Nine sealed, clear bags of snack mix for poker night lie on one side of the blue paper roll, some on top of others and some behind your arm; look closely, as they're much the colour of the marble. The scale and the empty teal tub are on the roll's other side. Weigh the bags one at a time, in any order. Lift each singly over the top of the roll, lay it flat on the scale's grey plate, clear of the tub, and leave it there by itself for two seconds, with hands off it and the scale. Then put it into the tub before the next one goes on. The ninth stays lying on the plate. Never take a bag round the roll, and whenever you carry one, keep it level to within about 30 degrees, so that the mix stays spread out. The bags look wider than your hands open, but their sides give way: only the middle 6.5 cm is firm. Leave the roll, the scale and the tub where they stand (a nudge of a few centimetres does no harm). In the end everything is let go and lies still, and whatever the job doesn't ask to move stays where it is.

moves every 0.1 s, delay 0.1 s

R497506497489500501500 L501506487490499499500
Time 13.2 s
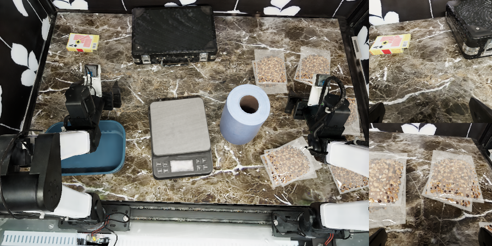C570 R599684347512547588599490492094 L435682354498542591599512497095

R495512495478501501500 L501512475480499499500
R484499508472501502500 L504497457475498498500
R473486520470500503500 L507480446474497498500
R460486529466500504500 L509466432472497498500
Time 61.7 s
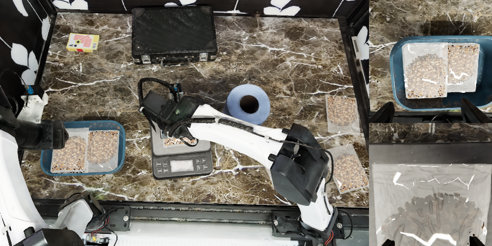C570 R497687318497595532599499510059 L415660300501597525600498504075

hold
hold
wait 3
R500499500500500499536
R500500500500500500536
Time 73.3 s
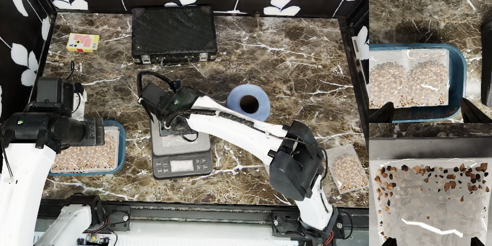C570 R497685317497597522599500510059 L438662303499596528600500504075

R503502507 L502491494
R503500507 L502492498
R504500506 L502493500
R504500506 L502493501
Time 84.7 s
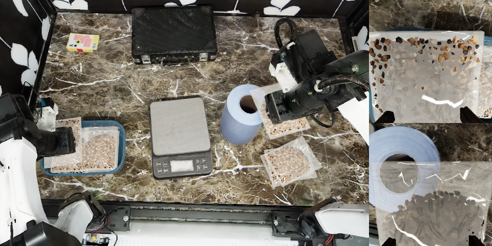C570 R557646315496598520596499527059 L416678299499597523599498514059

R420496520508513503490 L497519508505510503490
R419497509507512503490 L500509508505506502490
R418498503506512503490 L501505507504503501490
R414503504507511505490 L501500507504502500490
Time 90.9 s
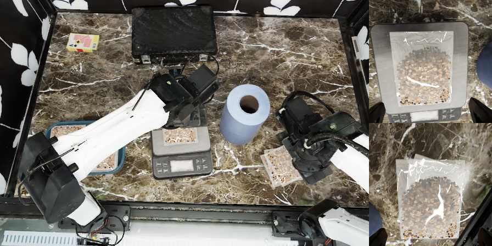C570 R579671290523597508544497410093 L499667316502597524600496508094

R505498497 L496507503500498504500
R504498498 L497504502500498503500
R503499498 L498502501
R502500499
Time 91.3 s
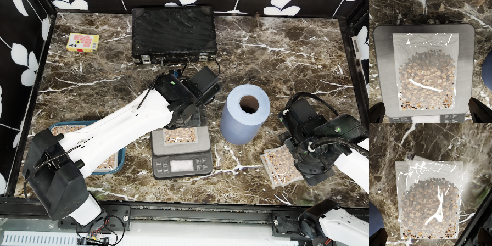C570 R580671290523597510543499410093 L498669317498597525599500510094

R502500498
R501500498
hold
hold
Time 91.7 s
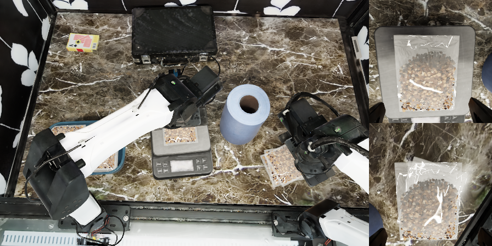C570 R580671290523597509543498410093 L498669317497597525599500511094

hold
hold
hold
R497508510504500502500 L504508506502501497500
R494516519507500503500 L509515514504501495500
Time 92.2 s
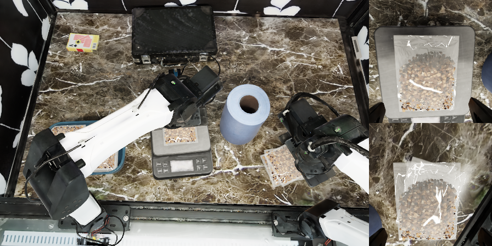C570 R581671290524597509543498410093 L498669318498597525599500511094

R495529520507500503500 L507531514504501496500
R495537520506499503500 L504544512502501498500
R498535512502498501500 L498545505499501500500
R498528508501497500500 L495537502499501501500
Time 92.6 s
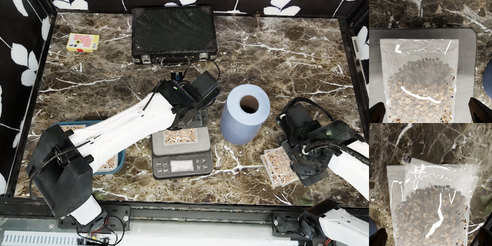C570 R581680291523597510541500409093 L499678319499596527599498511094

R498517506501497500500 L495523500499501500500
R499511503500498500500 L495515498499501501500
R499506504 L496510499
R498504504 L496509499
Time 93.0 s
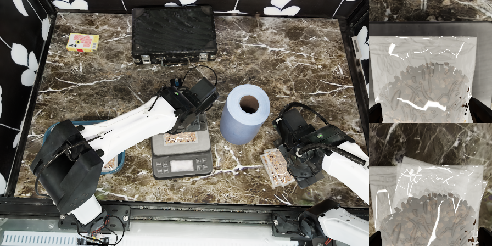C570 R582686290524597509542498409093 L498684319498597526599499511094

R498503505 L496508499
R498502504 L495508498
R498502504 L495507498
R499502504 L495507498
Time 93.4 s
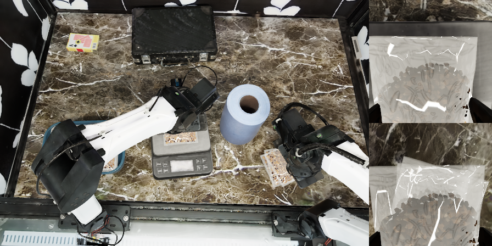C570 R582686290524597509542498409093 L498684319498597526599499511094

R499502504 L496506499
R499501503 L498503500
hold
hold
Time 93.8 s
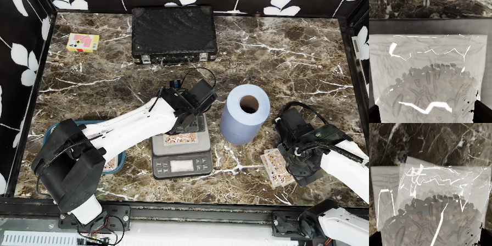C570 R581687291524597510543498410093 L497686319497597525599500510094

hold
hold
R500500499500500500460 L500500500499500500460
R500500499500500500460 L500500500499500500460
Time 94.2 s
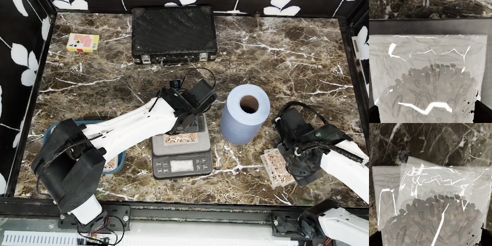C570 R581687292524597510543499410084 L497686319497597525599500510085

R500500499500500500472 L500500500499500500471
R500500500500500500486 L500500499500500500486
R500500500500500500487 L500500499500500500487
R500500500500500500487 L500500499500500500487
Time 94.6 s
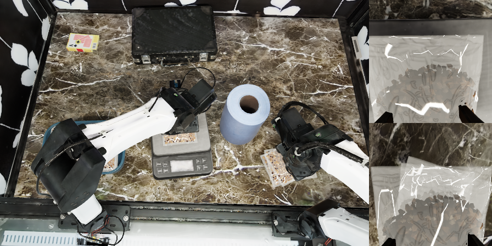C570 R581687291524597510543498410059 L497686319497597525599500510059

L500500499500500500487
R504492493498500498490 L496492495498500502490
R508484485496500497490 L492484491496500503490
R509461484497499497490 L487470490496501502490
R508439487501498497490 L483457490
R505419493504494499490 L465451488501502497490
R506412492504490499490 L448448483503503495490
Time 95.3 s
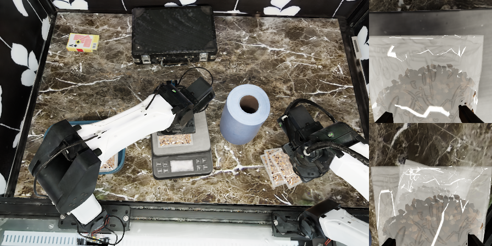C570 R582675290524596511544499410059 L493682316494598520599504510059

R496414502505486500490 L431459477503504494490
R485418514507482501490 L423473471502505496490
R467439529505479501490 L424490470501507497490
R455459539503478500490 L428498472502509497490
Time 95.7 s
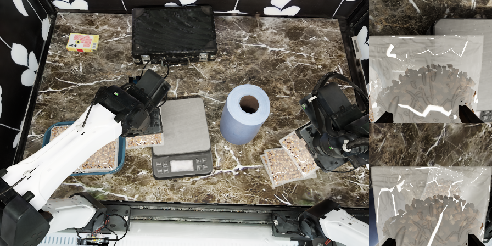C570 R578647295518595525554512417059 L470670311499597523599498512059

R444483546500476498490 L432506480505510498490
R437494551499475498490 L436510487508511499490
R430499550499474499490 L454520494508512501490
R424499549499473499490 L471526502508513502490
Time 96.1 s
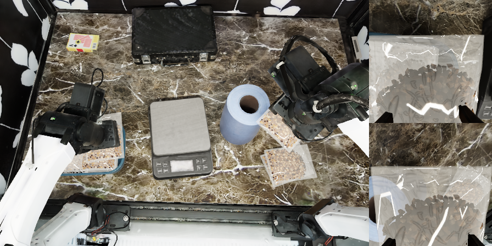C570 R562642310515595526573507432059 L443674303499597523599497515059

R416499535501472501490 L491525506507513502490
R410500522502472503490 L498520508506510501490
R408501502503472504490 L501510509506506501490
R407501492502473505490 L501505507505503500490
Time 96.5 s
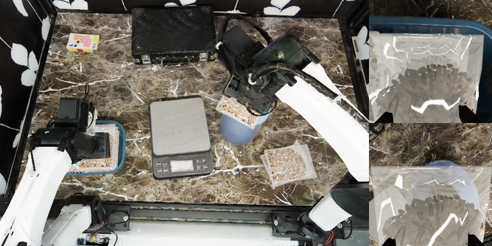C570 R536644323510595529589505455059 L438685299499598521600500505059

R403506491504475508490 L501500507505502500490
R399511495505476510490 L501498506504501500490
R416534497504477508490 L501498506504501500517
R430551499504478507490 L501498505504501499517
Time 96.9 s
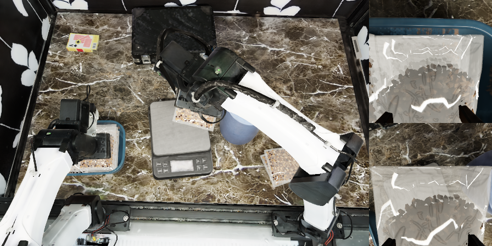C570 R507649321498594533598509481059 L438686300499598522600500504061

R458565499502480504490 L502489505504501499512
R471568502501481503490 L501481505503501499500
R482557501500483501490 L501457505503501500500
R487543500499485500490 L501435506504500500500
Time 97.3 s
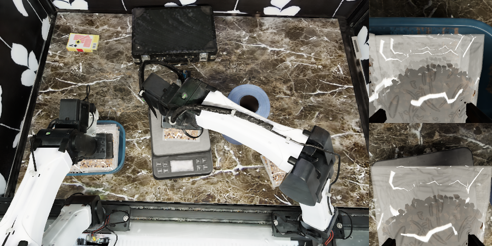C570 R500674318498596528600502499059 L438684300499598522600500503075

R489529501498489500490 L501428504504500500500
R492527500496493498490 L502436496
R493520499496496498490 L502457489
R493514499497497500490 L502472487496500499500
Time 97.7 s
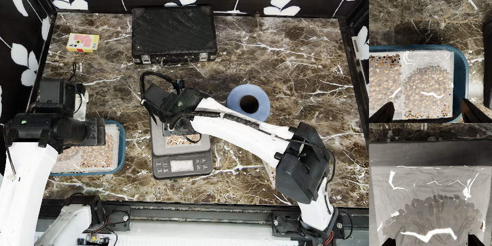C570 R500684317500597526600498509059 L438663304499596529600500503075

R492505500 L502485489496500499500
R491501500499499503490 L502489493497500499500
R492500500499499503490 L502491497
R492501500499499503490 L502491500
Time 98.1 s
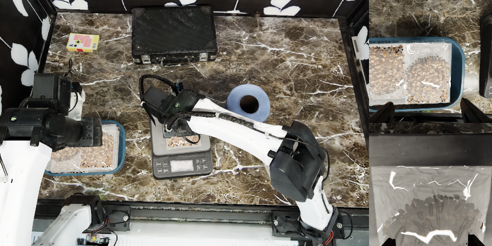C570 R500686317502597525599496510059 L438659301499597524600500503075

R492501500499499503490 L502492501
R492500500499499503490 L502492501
R492500500 L502492502
R493500500 L502492502
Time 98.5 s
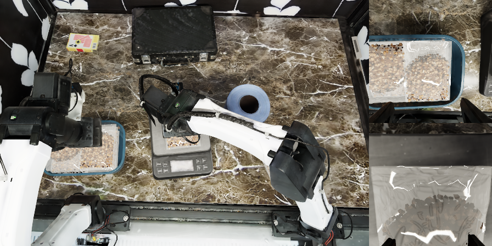C570 R499686317501597524599497511059 L438659301499597523600500503075

R495500500 L502493502
R497500500 L502496501
L501498500
hold
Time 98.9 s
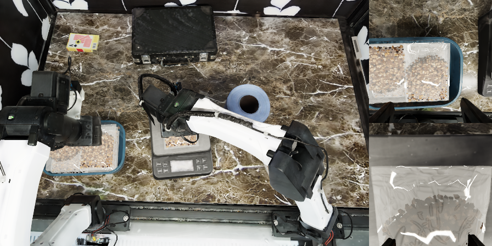C570 R498686317499597524599499511059 L438657301499597524600500503075

hold
hold
R501501501500500500536
R501502500500500500536
R508495496498500496523
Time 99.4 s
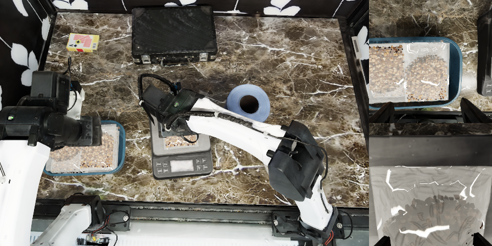C570 R498686317498597524599499511082 L438657301500597525600499503075

R515488491496500493500
R517468491496501492500
R517453491497502492500
R522446487499507495500 L506501505502499502520
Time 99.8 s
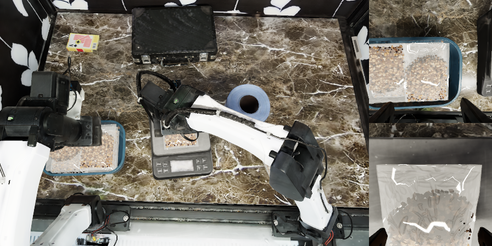C570 R498680317500597523599498511093 L438657301500597525600499503075

R530449482500512495500 L511501511503498503520
R550454468500519495500 L534505519504497503511
R559446458502522497500 L549510526505495502500
R570443451503526499500 L569516531504493500500
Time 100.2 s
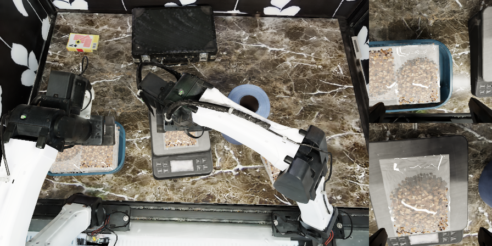C570 R504668313504598521600495501093 L446657303500597526600500499094

R576447451504528500500 L577517533504489499500
R582464457503531499500 L581518533504487499500
R585476462502533498500 L581518531503486499500
R585490470502534499500 L570517527503486499500
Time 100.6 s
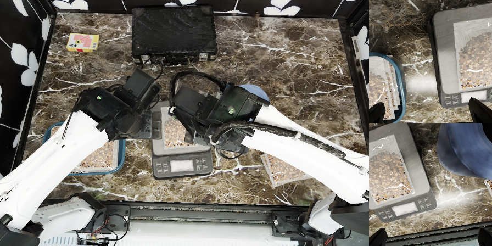C570 R524652298507597522597499477093 L474663309501597524600500497094

R585498477503535500500 L561516523502487500500
R583513489505535502500 L541512517502489501500
R579524498506534503500 L528510513502491502500
R571538506506532502500 L514508508501493502500
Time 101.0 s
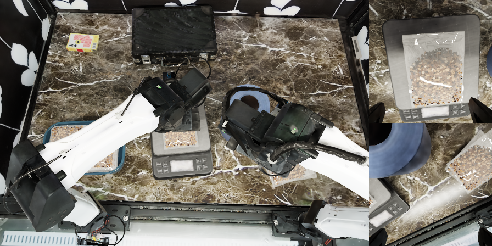C570 R549653290512597519585500447093 L495667314501597524600498506094

R564546513506530501500 L507508506501495503500
R554545512504527499500 L502507504501496504500
R547540509503524498500 L499508503501498504500
R534528505503520498500 L497508503501499504500
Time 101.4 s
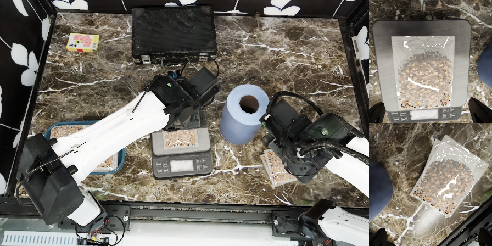C570 R570668291518597514562500422093 L498667315501597524599496510094

R527519500502518498500 L496508503500499505500
R519511498502514497500 L496508503500499505500
R516507496501511497500 L496508503500499505500
R512504495501507497500 L496506502500500504500
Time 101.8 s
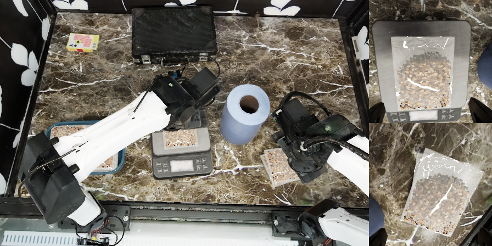C570 R577675292520597510548499413093 L498668315500597524599497511094

R511503495500505497500 L497503501
R510502494500504497500 L498501500
R510502494500503496500 L498502499
R509502494500503496500 L499502499
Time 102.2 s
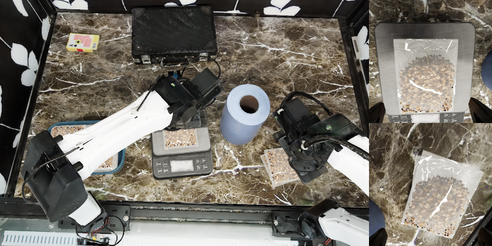C570 R578675292520597510546500411093 L498669316498597525599499512094

R509502494500503496500 L499502499
R508501494500502497500 L499502498
R506499496 L499502498
R504499497 L499502499
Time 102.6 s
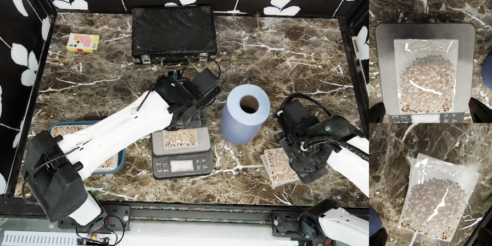C570 R579676292522597510544499410093 L498669316498597525599499512094

R503499497 L500502499
R502500498 L500502499
L499502499
L500501499
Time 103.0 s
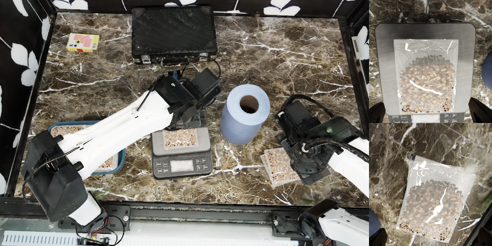C570 R580675291524597510544499410093 L498669316498597525599500512094

hold
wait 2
R498509506503505502500 L505508505502500497500
R496518512505511504500 L510515511504500495500
R497533512505517504500 L509529511504500495500
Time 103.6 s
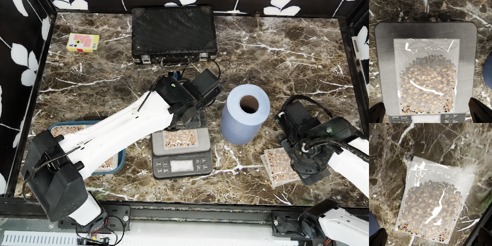C570 R580677291524597509542498409093 L498671316497597525599500512094

R497543512505521504500 L509537511504500496500
R498540506503521503500 L505535506502501498500
R497532504502519502500 L503528504501500499500
R496518504502513502500 L502515504501500498500
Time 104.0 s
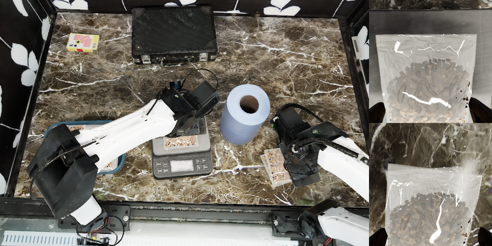C570 R582689290526596504524497403093 L498683315496597524599501511094

R497512502501508502500 L501508504501500499500
R497507501501504502500 L501503504
R496505501 L501501504
R496503502 L501500503
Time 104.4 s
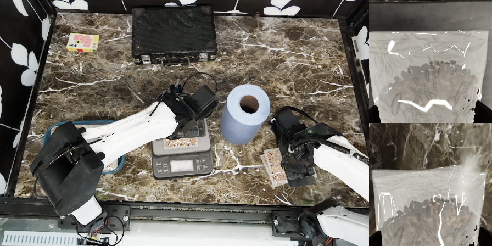C570 R583692290527596503517498401093 L498686315496597524599501510094

R495503502 L500500503
R496503502 L500499503
R496503502 L499499502
R496502501 L500499502
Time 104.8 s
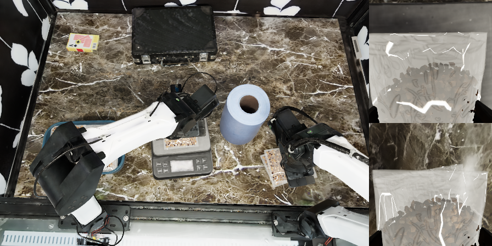C570 R583692290527596503516499401093 L498686316497597524599501510094

R497502500
R498501500
hold
hold
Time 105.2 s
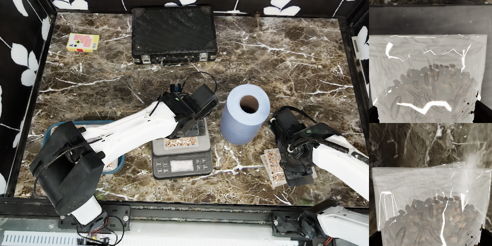C570 R582693291526597503515499401093 L498686316497597525599501510094

hold
hold
R500500500499500500460 L500499500500500499460
R500500500499500500460 L500499500500500499460
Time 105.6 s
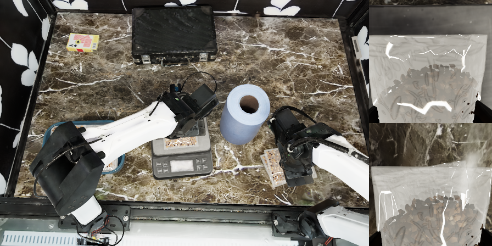C570 R582693290525597503515499401084 L498686316497597525599501510085

R500499500500500500472 L500499500500500499471
R500499500500500500486 L501499499500500500486
R500499500500500500487 L501499499500500500487
R500499500500500500487 L501499499500500499487
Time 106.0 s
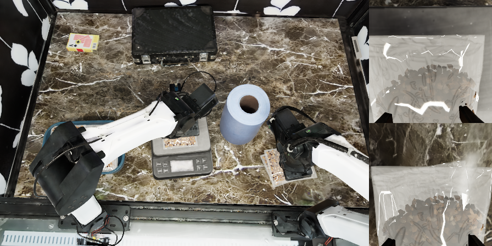C570 R582693290525597502515498401059 L497686316497597525599500511059

L501499499500500499487
R504490492498500498490 L497492495498500501490
R509480485496500496490 L492485491496500503490
R510457484498499496490 L487472490497501503490
R509436488502498497490 L483459491
R508418493506493498490 L466450490500501498490
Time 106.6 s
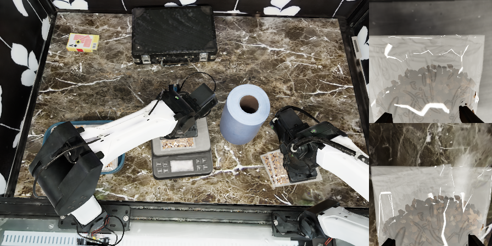C570 R583686288526597501515497401059 L495684314494597522599504510059

R509411492507488497490 L450447488501502496490
R504410499508483496490 L433456484500503497490
R497412507510478497490 L425469477498505499490
R480428523510475498490 L424483474497507499490
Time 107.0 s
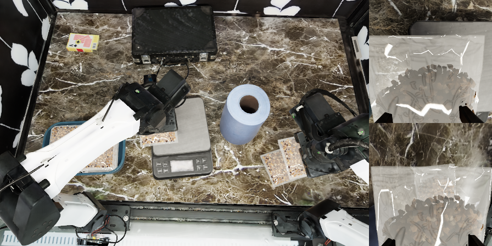C570 R581657291521596517525512404059 L479669313499597525599498512059

R467445534509472498490 L426489475498508498490
R451472546504470496490 L428494477499510497490
R441490555501469495490 L431497480501512497490
R433500558497467493490 L430501484502513499490
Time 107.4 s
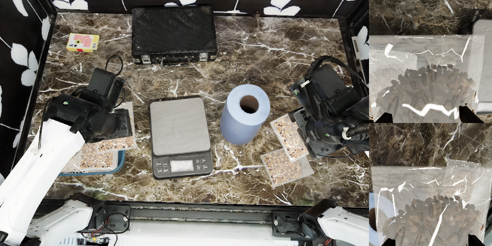C570 R569641302514595528549518415059 L452665307500597524599496515059

R429500556497466494490 L430503486504515500490
R420498546500465497490 L432507490505516502490
R414499534502464498490 L435511494506517505490
R409501515503465500490 L455519500506517505490
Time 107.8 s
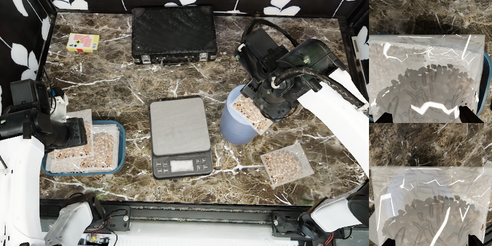C570 R546643320512596526575509434059 L424668302499597524599496517059

R406501504505466501490 L470527505505516505490
R403505498507467504490 L489527506503513503490
R398508500508469507490 L497522506503509501490
R411528502508471507490 L500512506503506501490
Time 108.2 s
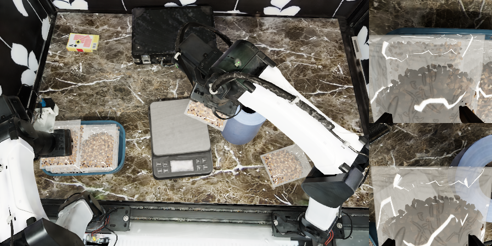C570 R516646321501595531593510465059 L415677299499597523600499507059

R424546505507472506490 L501507504503503500490
R453564505505474502490 L501503505503502499490
R468571508505475501490 L501500505503501499490
R482566506502479498490 L500499505503501499517
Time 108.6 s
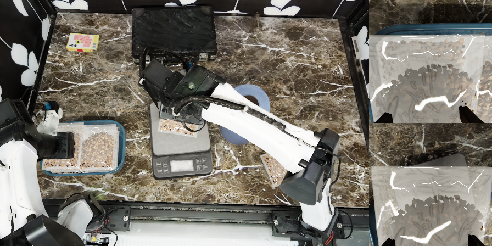C570 R499664319495595530599508490059 L415680299500597523600500504059

R490551504500481497490 L500499505502501499517
R490532506500487498490 L501487505502501499512
R494527503499491496490 L501475505
R495521503499495497490 L501448504
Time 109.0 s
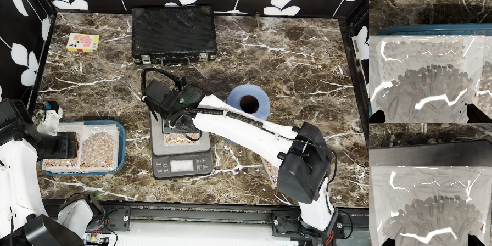C570 R499682318498597525600501506059 L415679299500597523600499503075

R495515504500497498490 L501428504
R494506504 L504434500
R493502505 L507453494498501496500
R493499505502498502490 L511479488495501494500
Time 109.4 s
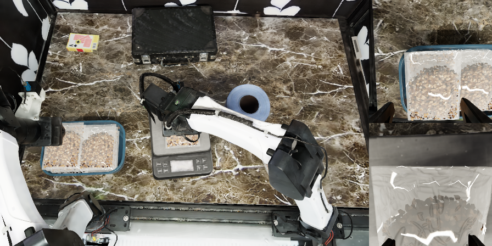C570 R500686317501597522600497508059 L413658303496595530600503503075

R492500505502498502490 L510490489495500495500
R492499505502498502490 L507493493497500497500
R492499505502498502490 L504494497
R494500505 L503494500
